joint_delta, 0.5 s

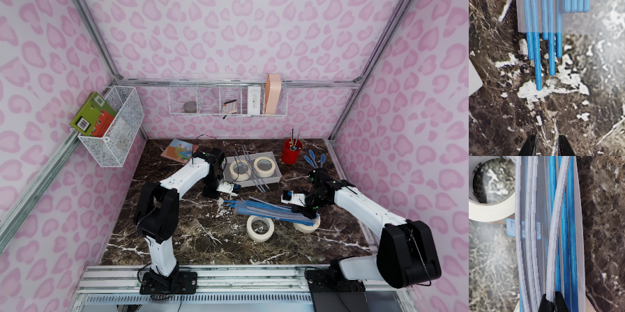R joints 10 80 49 -48 -25 -65, 245 -189 92, 9 44 -89, 98 -21 0, 2. L joints -24 107 84 -65 8 77, 313 139 99, -3 -14 -99, -98 19 0, 18. Camera -104 70 871, 64 -1 -77, -1 -100 0

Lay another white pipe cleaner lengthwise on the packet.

R489498477498461421498 L500500500500500500499
